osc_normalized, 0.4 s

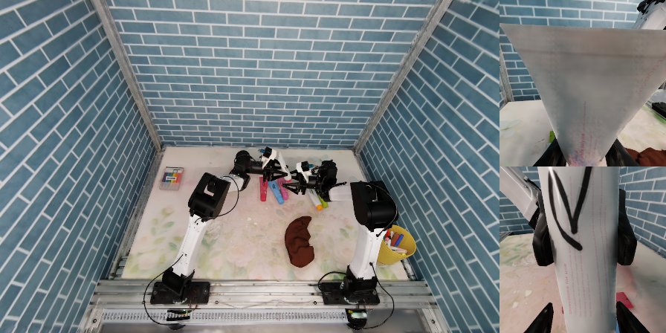R 419 -98 134, 17 98 -10, 98 -18 -4, 57. L 423 -87 197, -17 -98 9, -98 17 2, 37. Camera -143 85 893, 64 -2 -77, 0 -100 3

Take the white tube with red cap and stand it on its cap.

[-0.029, -0.070, 0.007, -0.083, 0.097, -0.112, -0.24, 0.002, 0.037, 0.004, 0.011, -0.007, 0.027, 0.36]
